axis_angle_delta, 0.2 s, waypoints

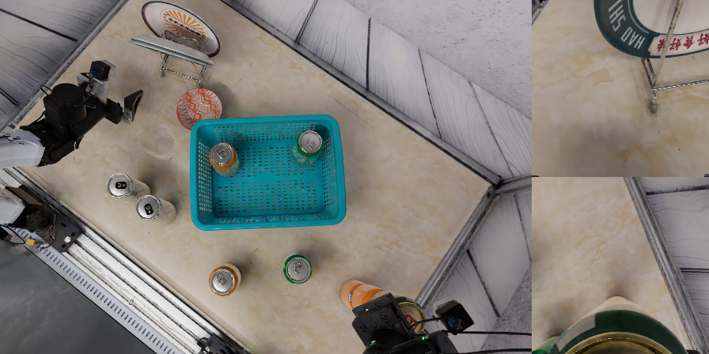R 312 -430 325, 52 -22 -82, -37 -93 1, 66. L 382 336 85, 87 13 -48, 11 -99 -6, 88. Camera 277 -188 960, 15 11 -98, 59 -81 0

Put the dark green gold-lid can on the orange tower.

right position: -0.3 0.3 -0.2; rotation: 0.28 -0.60 0.75 0.4; gripper: 5.0
left position: 0.0 0.0 0.0; rotation: 0.80 -0.40 -0.45 0.1
